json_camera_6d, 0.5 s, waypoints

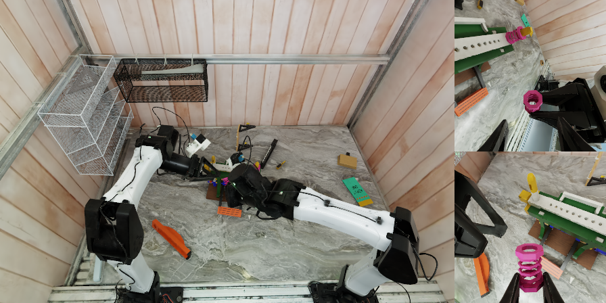R 10 117 771, -44 -1 90, 89 -16 43, 24. L -44 76 770, 90 32 30, 38 -25 -89, 52. Camera 887, 0 -63 -78
{"right": {"position": [0.010, 0.117, 0.771], "rotation": [-0.134, -0.988, -0.079, 0.889, -0.156, 0.431], "gripper": 0.024}, "left": {"position": [-0.044, 0.076, 0.770], "rotation": [0.213, -0.912, 0.351, 0.383, -0.253, -0.888], "gripper": 0.052}}

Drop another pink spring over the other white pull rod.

{"right": {"position": [0.009, 0.118, 0.772], "rotation": [-0.136, -0.988, -0.078, 0.890, -0.156, 0.429], "gripper": 0.000}, "left": {"position": [-0.044, 0.078, 0.771], "rotation": [0.214, -0.911, 0.351, 0.388, -0.251, -0.887], "gripper": 0.052}}
